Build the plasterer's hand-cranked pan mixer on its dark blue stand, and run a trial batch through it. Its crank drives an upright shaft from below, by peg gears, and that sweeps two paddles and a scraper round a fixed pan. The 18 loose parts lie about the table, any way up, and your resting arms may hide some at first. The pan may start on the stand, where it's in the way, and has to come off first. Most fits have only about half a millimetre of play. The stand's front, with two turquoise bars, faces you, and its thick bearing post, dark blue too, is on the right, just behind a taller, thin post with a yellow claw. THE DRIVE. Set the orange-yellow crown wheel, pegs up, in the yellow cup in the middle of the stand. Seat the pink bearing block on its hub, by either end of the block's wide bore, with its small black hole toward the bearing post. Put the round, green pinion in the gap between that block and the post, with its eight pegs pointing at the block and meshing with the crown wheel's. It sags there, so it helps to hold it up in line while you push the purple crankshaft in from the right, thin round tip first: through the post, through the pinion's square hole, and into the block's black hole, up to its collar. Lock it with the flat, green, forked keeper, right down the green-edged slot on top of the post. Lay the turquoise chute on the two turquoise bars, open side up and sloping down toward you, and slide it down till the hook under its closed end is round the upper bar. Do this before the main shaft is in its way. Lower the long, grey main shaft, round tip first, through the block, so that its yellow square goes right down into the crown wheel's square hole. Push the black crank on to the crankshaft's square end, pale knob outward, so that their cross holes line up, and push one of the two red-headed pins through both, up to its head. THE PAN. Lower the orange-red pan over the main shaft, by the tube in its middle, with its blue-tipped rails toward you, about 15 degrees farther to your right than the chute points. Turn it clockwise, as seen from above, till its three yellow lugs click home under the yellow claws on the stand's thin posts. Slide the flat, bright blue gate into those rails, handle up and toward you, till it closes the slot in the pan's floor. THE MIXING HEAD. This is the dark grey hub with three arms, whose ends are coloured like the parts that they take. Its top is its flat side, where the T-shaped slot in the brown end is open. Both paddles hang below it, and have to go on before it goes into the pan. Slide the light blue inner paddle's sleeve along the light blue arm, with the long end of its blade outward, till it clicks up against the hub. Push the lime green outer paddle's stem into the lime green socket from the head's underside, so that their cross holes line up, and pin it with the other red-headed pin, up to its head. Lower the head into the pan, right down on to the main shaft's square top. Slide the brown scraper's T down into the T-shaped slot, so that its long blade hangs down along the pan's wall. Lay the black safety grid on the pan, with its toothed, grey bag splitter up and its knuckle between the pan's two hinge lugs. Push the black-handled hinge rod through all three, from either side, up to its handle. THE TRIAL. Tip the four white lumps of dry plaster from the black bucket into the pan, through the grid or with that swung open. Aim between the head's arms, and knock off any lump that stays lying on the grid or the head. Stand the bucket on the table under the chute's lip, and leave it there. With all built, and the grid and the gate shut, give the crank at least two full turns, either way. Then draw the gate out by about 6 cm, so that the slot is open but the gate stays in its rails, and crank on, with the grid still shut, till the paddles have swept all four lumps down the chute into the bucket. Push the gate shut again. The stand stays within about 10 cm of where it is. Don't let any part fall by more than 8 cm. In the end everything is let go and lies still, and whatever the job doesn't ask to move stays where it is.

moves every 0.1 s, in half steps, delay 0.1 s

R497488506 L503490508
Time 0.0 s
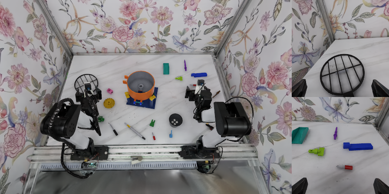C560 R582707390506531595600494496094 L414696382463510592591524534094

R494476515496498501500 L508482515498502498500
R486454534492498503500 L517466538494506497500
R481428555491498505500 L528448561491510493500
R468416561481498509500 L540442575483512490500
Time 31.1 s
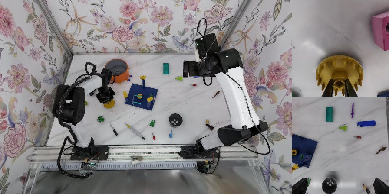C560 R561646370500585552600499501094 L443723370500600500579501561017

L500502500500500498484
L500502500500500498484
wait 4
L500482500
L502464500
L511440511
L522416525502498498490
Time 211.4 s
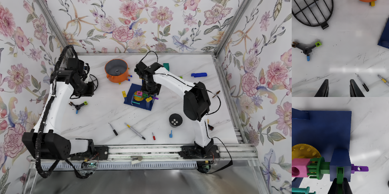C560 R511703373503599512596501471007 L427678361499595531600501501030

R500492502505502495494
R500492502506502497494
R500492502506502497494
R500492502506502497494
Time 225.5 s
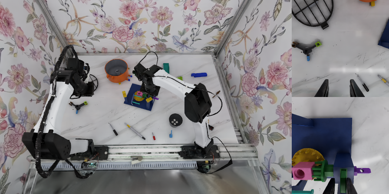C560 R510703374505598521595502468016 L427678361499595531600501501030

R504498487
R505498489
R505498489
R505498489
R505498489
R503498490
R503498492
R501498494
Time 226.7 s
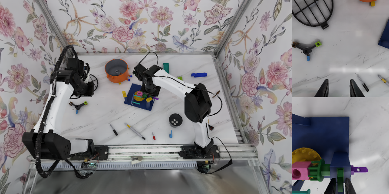C560 R511703374507598519595500468014 L427678361499595531600501501030

R497478494
R497458490
R499444504502498502540
R499436520505498505540
R507454556509490505521
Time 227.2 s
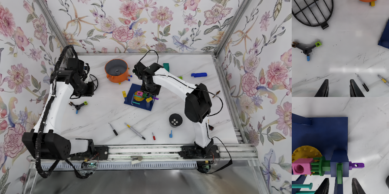C560 R511698374507598519595500468043 L427678361499595531600501501030

R517476584508482503500
R536504620510478501500
R545526641512474498500
R549540645514470496500
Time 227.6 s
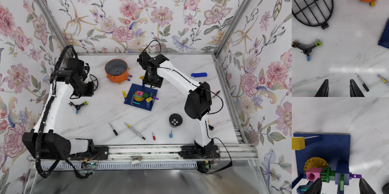C560 R515693386503597524596504472053 L427678361499595531600501501030

R548538649520468497500
R550538647522468499500
R554540646526468499500
R557544638526470497500
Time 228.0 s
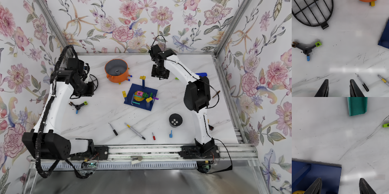C560 R527700406503596529598502482053 L427678361499595531600501501030

R555546630526472495500
R541544610524476497500
R531540597522478497500
R514532575518484500500
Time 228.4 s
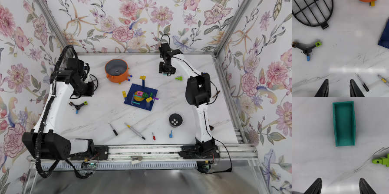C560 R538708420503594534600500490053 L427678361499595531600501501030

R504530560516488500500
R496518545512490502500
R493506535512494502500
R494502529510496503500
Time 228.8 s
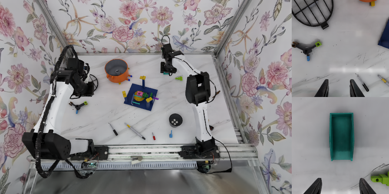C560 R540713426502593538600500496053 L427678361499595531600501501030

R495504527508498503500
R497504525508498503500
R497504523506498503500
R499504520506498501500
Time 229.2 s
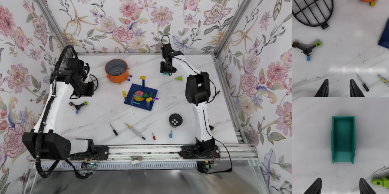C560 R540713428501592540600500497053 L427678361499595531600501501030

R500502514
R499498510
R499494506
R499494504
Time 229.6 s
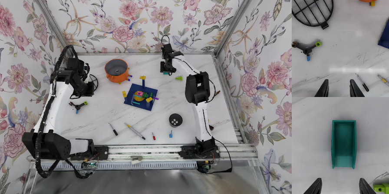C560 R540715429500591541600501498053 L427678361499595531600501501030

hold
hold
hold
hold
R507510507498502500513
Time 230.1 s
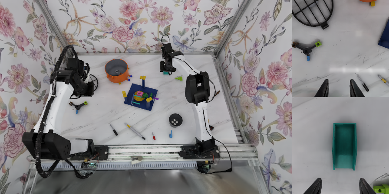C560 R540714430500591542600501498053 L427678361499595531600501501030

R514518516496502499513
R517530520496502499507
R516540514494502497500
R511544507492500497500
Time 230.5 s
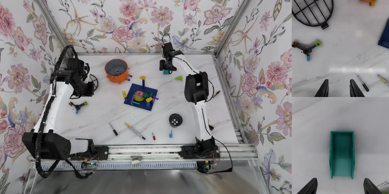C560 R541716434500590543600501497066 L427678361499595531600501501030

R503542508
R501534506
R501530506
R501518504
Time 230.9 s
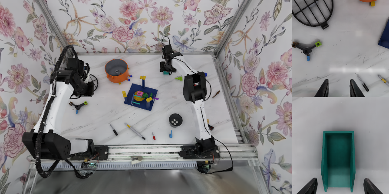C560 R542722436501591540600500497066 L427678361499595531600501501030

R501508504
hold
hold
R502504498
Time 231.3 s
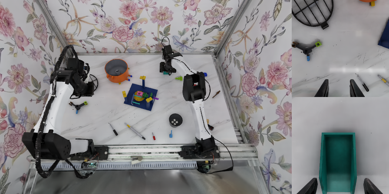C560 R542724436501591540600500497066 L427678361499595531600501501030

R502506498
R502506498
R500506498
R500506498
R500506498
R500504498
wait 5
R500502498500500500460
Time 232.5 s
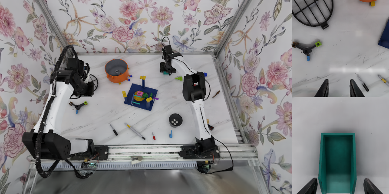C560 R542724436501592540600500497066 L427678361499595531600501501030

R500502498500500500460
R500502498500500500460
R501502496500500500460
R501502496500500500460
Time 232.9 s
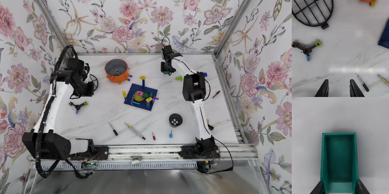C560 R542724437501591541600500497041 L427678361499595531600501501030

R501502494498500500460
R501502494
R501502494
R501502494
R501502496
R501502494
R501502496
R501502496
R501502496
R501502496
R501502496
R501502496
R501502496
R501502496
R501482496
R501464494
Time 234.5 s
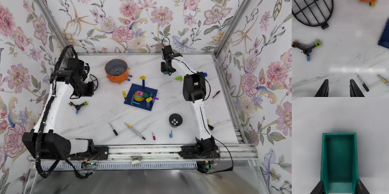C560 R542724437501591541600500497041 L427678361499595531600501501030

R491436493500502498490
R478410499506502499490
R455374496516506498490
R444360485520512497490
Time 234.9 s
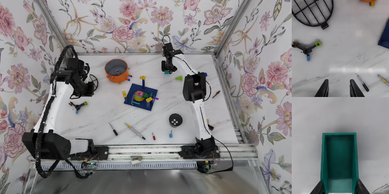C560 R542718434502593537600500497041 L427678361499595531600501501030

R424352460524516495490
R414334445530520496490
R414326433536526497490
R418318430540530501490
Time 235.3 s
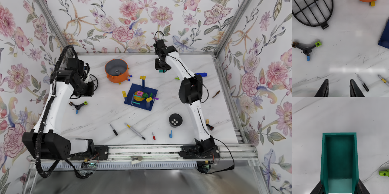C560 R530705426506592538600497493041 L427678361499595531600501501030

R421336420543532502490
R424360411541532503490
R422392399539532503490
R419414394535532505490
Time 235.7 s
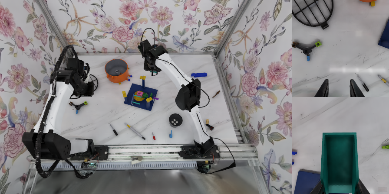C560 R514687410511587548599496484041 L427678361499595531600501501030

R423444391533530506490
R425460391531528506490
R435480390531526504490
R435488392533524506490
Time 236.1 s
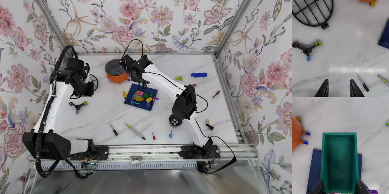C560 R500686391516584551597495478041 L427678361499595531600501501030

R446500394533520506490
R453506401533518506490
R468508424533514508490
R475508447534512512490
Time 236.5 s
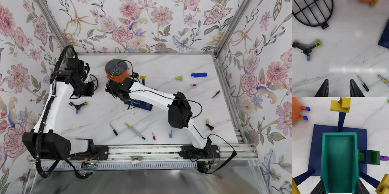C560 R489697368523581554596490474041 L427678361499595531600501501030

R487506479530510514490
R488496504528510516490
R487482526529508518490
R488482534524506517490
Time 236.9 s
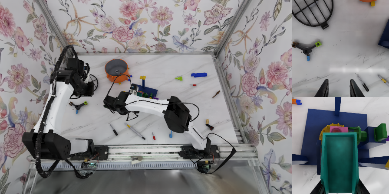C560 R489705360525578557595490471041 L427678361499595531600501501030

R490480532522504513490
R490480528520502512490
R491480525517502510490
R493480525515502508490
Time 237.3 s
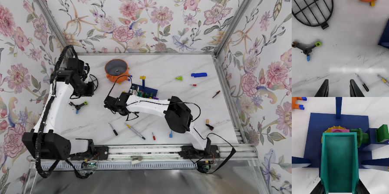C560 R488705361523577560595494470041 L427678361499595531600501501030

R493480523515504508490
R493480523515504508490
R495480521513502506490
R498482512510502503490
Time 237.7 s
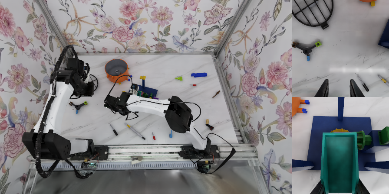C560 R487705362522575562595498469041 L427678361499595531600501501030

R499484506506500501490
R498484500
R496486497
R496488497
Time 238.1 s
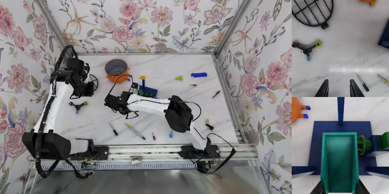C560 R488704364522574564595499468041 L427678361499595531600501501030

R497488496
R498490498
R498490498
R498494498
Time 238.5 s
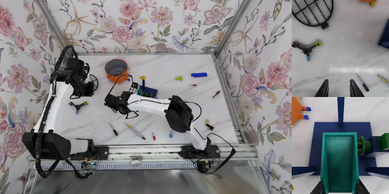C560 R488704364522573564595499468041 L427678361499595531600501501030

R500496498
hold
hold
hold
hold
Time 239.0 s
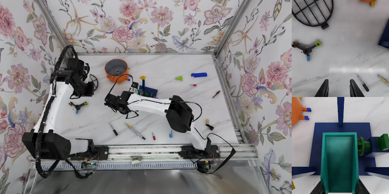C560 R488703364522573564595500468041 L427678361499595531600501501030

hold
R498504498
R498506498
R500508500498502502490
R500510500
R500512500
R500512500
R500512500
R500512500
R500512500
R500512500
R500512500
R502512498
R501512496
R501510496
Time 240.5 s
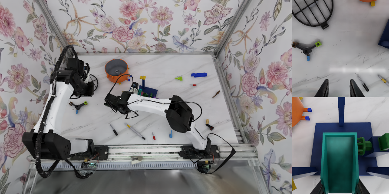C560 R488703365521573565595501468041 L427678361499595531600501501030

R502506498
R500506498
R500504498
hold
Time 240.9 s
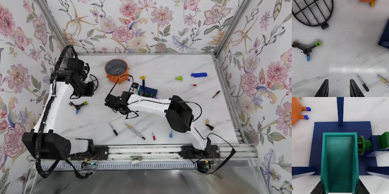C560 R488704364522574564595501468041 L427678361499595531600501501030

hold
hold
R500506502
R503510506
R503514506
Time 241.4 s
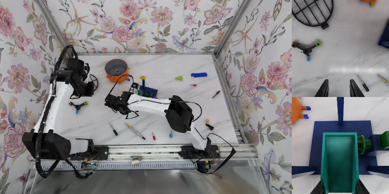C560 R488704364521574564595501468041 L427678361499595531600501501030

R503518506
R503516510
R503516510498500498490
R503512510
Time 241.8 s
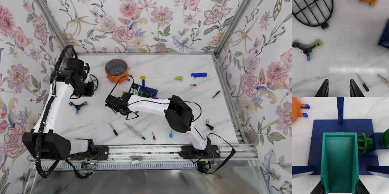C560 R488706364521574564595501468041 L427678361499595531600501501030

R503510508
R503510506
R503510506
R503510506
R503510506
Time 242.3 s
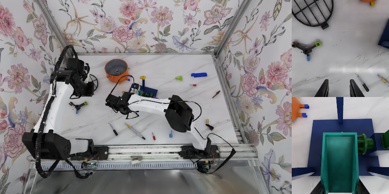C560 R488706365521574563594501467041 L427678361499595531600501501030

R503510504
R502510502
R502508502
R502508502
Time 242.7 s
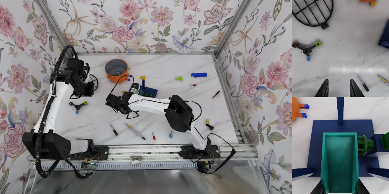C560 R488706365521574563595501468041 L427678361499595531600501501030

R502508502
R502508502
R502508502
R502508502
R500500500
R500500500500500500490
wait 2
R497502496
R497506490
R495506491
R494508489
R494510485
R492512483500498498490
R491516481
R493518481
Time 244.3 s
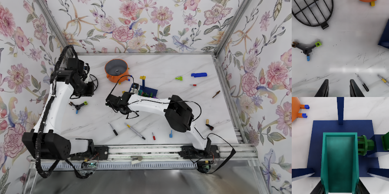C560 R488706365521574564595500468041 L427678361499595531600501501030

R493520479
R493520479
R495520478
R495520478
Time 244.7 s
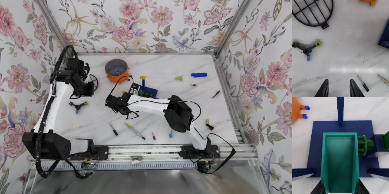C560 R488707365522573565595500468041 L427678361499595531600501501030

R495520480
R495518480
R496518482
R496518482
R496516484
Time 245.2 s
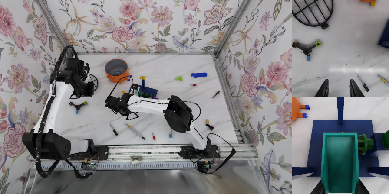C560 R488707364522573565595500468041 L427678361499595531600501501030

R496516486
R496516486
R496516486496500499514
R496516486496500499509
R496514486496500499508
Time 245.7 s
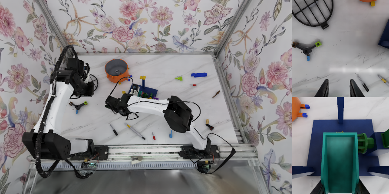C560 R488708364522573565595500468046 L427678361499595531600501501030

R496506488
R499502490
R499502492
R501502494
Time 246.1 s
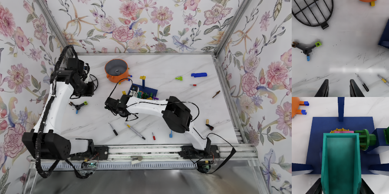C560 R487709363522573565595500468050 L427678361499595531600501501030

R498490484
R495478474
R492466469
R488450471
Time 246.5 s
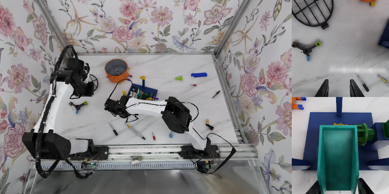C560 R487710360523575562595497468050 L427678361499595531600501501030

R488448483505500505500
R493456495507500505500
R499464504507500505500
R497466506507500505500
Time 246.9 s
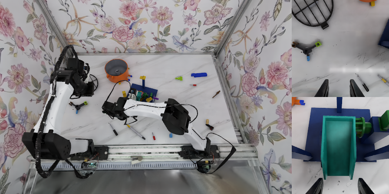C560 R486708357524576561595496469050 L427678361499595531600501501030

R497466506507500507500
R497466506509500507500
R495466507509500507500
R495466507507500507500
R495466507507500507500
R497470506507500505500
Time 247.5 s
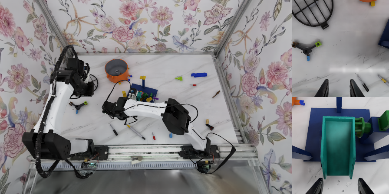C560 R486707357523576561595497468050 L427678361499595531600501501030

R499480506506500503500
R501492504
hold
R500504500
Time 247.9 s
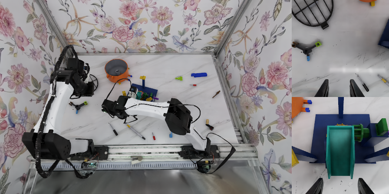C560 R486703357521575563595500468050 L427678361499595531600501501030

R500504500
R500506500
R500506500
R500506500
R500506500
R500506500
R500506500
R500506500
R500506500
R502504498
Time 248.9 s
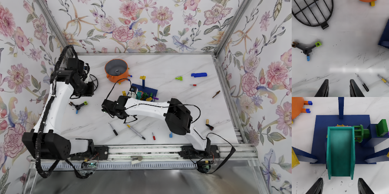C560 R486703358521574564595500468050 L427678361499595531600501501030

R502504498
R502506498
R502504500
hold
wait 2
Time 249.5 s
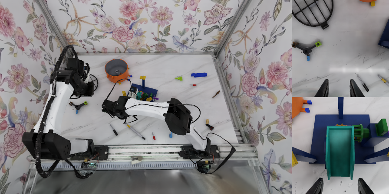C560 R486704358521574564595500468050 L427678361499595531600501501030

hold
R498480502
R499460504498502500500
R520430517490500499500
R544412530483500496500
R590414543473498492500 L510490499498508500500
R620406553465496493500 L520480495494516503500
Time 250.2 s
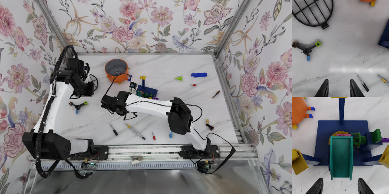C560 R488696360522575562595499468050 L427678361499595531600501501030

R640410548461492495500 L548482496491536507500
R642422538459486497500 L570490497487554512500
R642444520459480497500 L591512490482570516500
R640460510458476500500 L597522485481578521500
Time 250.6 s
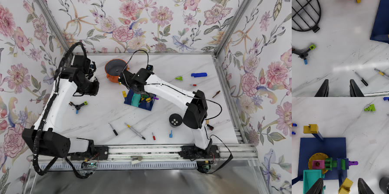C560 R510681372524583551594493466050 L436676361502596528598503482030

R641472496460472503500 L600530479481582523500
R638472490463468509500 L596530477483584524500
R636478476469464512500 L595534471485586526500
R631480469474462518500 L593536468487586526500
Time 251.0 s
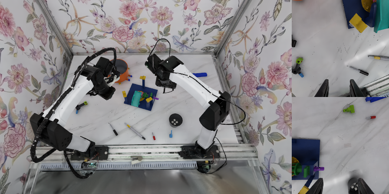C560 R537675373523590537595486473050 L455681358503599517580508441030

R616492459481458521500 L591540458487586526500
R599498459487458524500 L588542452489586526500
R570510463495458523500 L583544445489586526500
R550516469501458522500 L581546441491586525500
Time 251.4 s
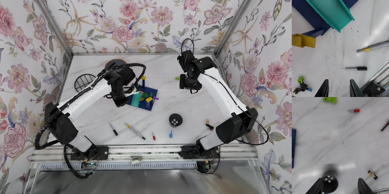C560 R562674366515595528598490484050 L472688350498600509544509411030

R522520481505464520500 L578552435491586525500
R503518496506470517500 L574556432493588525500
R487508508508478515500 L567560425493588525500
R482500515508484513500 L558566420493588527500
